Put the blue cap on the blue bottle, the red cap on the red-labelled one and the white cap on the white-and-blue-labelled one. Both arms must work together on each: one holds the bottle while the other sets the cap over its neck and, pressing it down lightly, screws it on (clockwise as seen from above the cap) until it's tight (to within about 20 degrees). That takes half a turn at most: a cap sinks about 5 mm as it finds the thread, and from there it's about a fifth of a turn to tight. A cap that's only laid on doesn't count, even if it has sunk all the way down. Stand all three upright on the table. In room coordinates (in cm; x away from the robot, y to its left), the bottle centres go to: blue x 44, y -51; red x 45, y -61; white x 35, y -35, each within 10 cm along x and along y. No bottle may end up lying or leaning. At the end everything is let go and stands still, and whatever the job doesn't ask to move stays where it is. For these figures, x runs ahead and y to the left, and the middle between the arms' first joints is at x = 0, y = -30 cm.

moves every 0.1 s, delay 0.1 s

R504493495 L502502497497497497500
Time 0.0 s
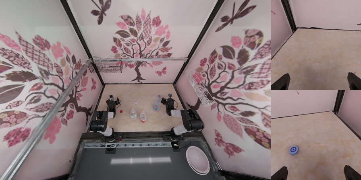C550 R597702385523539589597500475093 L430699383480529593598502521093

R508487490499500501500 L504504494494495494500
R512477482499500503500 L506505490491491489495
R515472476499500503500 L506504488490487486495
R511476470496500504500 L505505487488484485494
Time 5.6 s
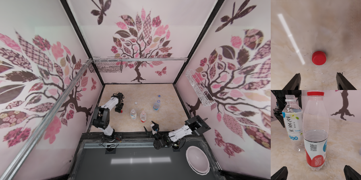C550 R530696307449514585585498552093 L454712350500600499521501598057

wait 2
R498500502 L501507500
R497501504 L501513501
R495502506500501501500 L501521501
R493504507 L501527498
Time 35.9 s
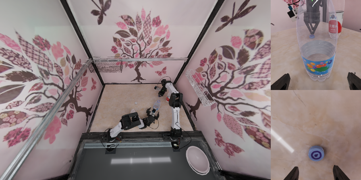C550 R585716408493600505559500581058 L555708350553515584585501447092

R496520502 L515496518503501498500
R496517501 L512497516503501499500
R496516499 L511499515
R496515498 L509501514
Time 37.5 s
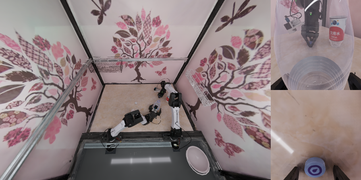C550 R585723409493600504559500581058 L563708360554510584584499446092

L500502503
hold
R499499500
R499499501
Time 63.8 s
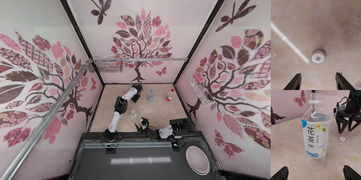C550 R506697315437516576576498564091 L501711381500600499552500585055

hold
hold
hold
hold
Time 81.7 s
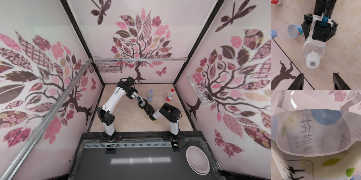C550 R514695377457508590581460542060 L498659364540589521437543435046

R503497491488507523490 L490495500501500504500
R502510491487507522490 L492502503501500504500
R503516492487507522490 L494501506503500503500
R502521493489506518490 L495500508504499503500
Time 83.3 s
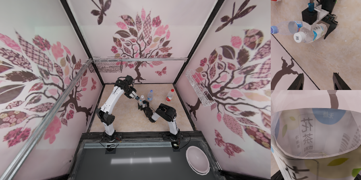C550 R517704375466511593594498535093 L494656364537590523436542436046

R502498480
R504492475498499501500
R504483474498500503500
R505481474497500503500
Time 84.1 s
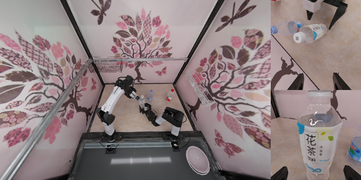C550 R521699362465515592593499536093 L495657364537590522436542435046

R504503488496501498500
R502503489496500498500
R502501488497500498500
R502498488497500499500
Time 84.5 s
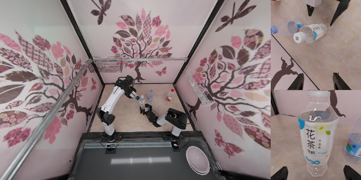C550 R522699359465519592594499535093 L495657364537590522436542435046

R502499488497500499500
R503500488497500499500
R501501491
R500502493
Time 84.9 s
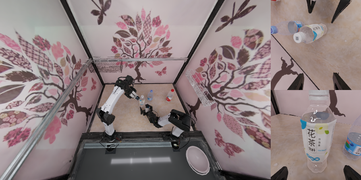C550 R523698356465520592593499536093 L495657364537590522436542435046

R499502495
R499501496
R499500496
R499500496
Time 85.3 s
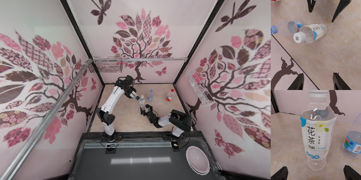C550 R523699356466522591594498535093 L495657364537590522436542435046

R499499496
R500499498
hold
hold
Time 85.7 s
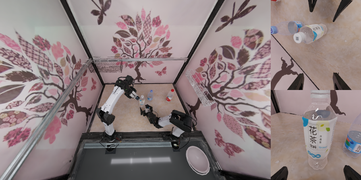C550 R523698355465522591593499536093 L495657364537590522436542435046

hold
hold
hold
hold
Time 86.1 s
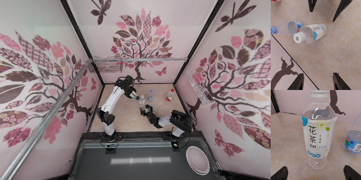C550 R523698355466522591593499535093 L495657364537590522436542435046

hold
hold
hold
hold
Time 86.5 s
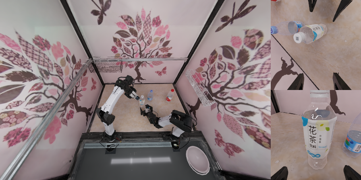C550 R523698355466522591593499535093 L495657364537590522436542435046

hold
hold
hold
hold
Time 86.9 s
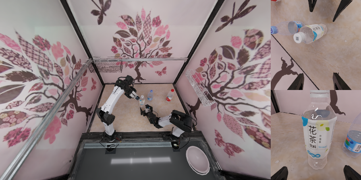C550 R523698355466522591593499535093 L495657364537590522436542435046

done
